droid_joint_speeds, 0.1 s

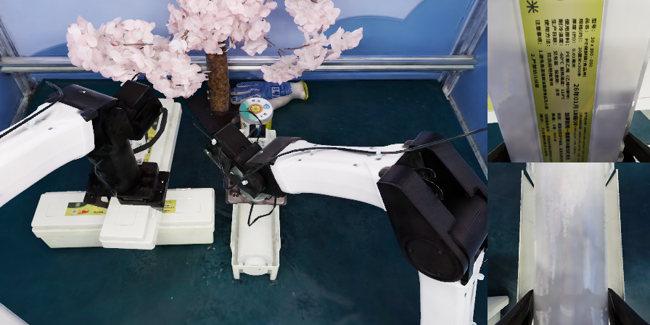R joints 47 111 76 -31 23 44, 346 -34 66, 52 -2 -85, -4 -100 0, 66. L joints -24 90 74 -68 -2 -21, 266 185 137, 8 0 -100, -6 -100 0, 86. Camera -127 -5 739, 63 -1 -78, -1 -100 0

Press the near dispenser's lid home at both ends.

[-0.02, 0.07, 0.05, -0.06, -0.07, -0.01, 0.74, 0.00, 0.00, 0.00, 0.00, 0.00, 0.00, 0.54]
